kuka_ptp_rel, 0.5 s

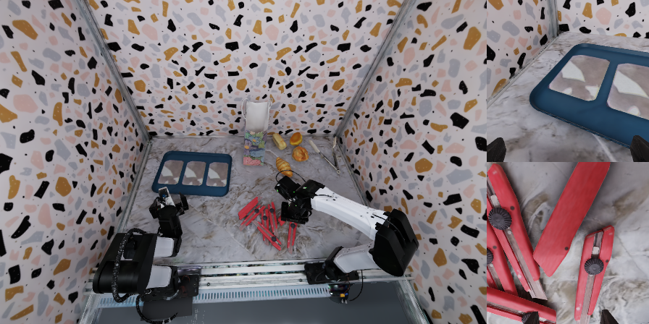R joints 36 81 56 -62 2 51, 193 -168 87, 6 0 -100, -25 -97 -2, 46. L joints -6 81 6 59 -24 -4, 325 339 94, 92 31 -26, 31 -95 -4, 98. Camera -113 73 882, 61 -8 -79, -9 -100 3

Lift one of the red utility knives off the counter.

R: PTP_REL {A1 -3.28, A2 -0.42, A3 -2.94, A4 1.25, A5 -1.25, A6 -0.35}
R: GRIP(45.6)
